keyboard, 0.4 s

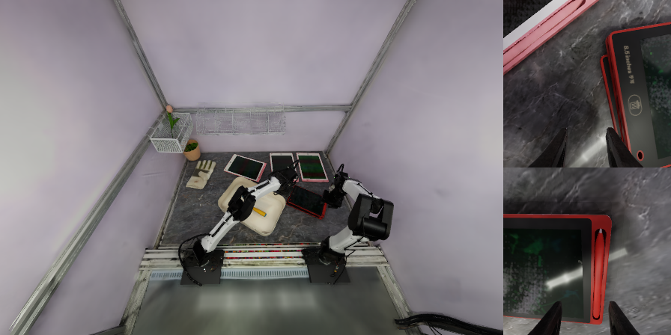R 442 826 379, -7 100 2, 88 7 -48, 44. L 219 848 479, 31 92 25, 77 -9 -63, 34. Camera 879, 0 78 63, 100 0 0

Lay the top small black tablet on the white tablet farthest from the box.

L> d4 f9 w3 x34
